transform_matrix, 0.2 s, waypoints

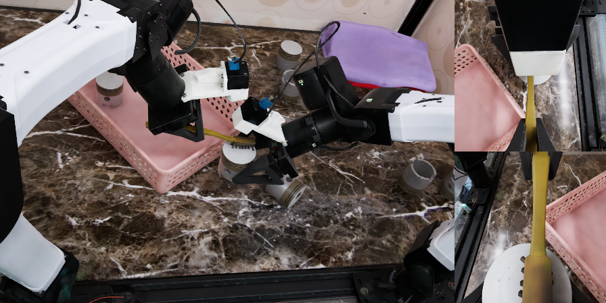R 189 6 129, -3 79 -61, 100 2 -2, 55. L 195 85 199, 0 -56 -83, -100 0 0, 10. Camera -251 195 703, 61 -23 -76, -13 -97 19
right matrix: 0.005 1.000 -0.027 0.189 0.607 0.019 0.795 0.006 0.795 -0.021 -0.606 0.129; gripper: 0.055
left matrix: -0.002 -1.000 -0.003 0.195 -0.828 0.003 -0.561 0.085 0.561 0.002 -0.828 0.199; gripper: 0.010

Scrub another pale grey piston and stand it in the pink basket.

right matrix: 0.000 1.000 -0.020 0.194 0.585 0.016 0.811 0.008 0.811 -0.012 -0.585 0.136; gripper: 0.014
left matrix: -0.087 -0.996 -0.021 0.190 -0.795 0.082 -0.600 0.103 0.600 -0.035 -0.799 0.216; gripper: 0.000
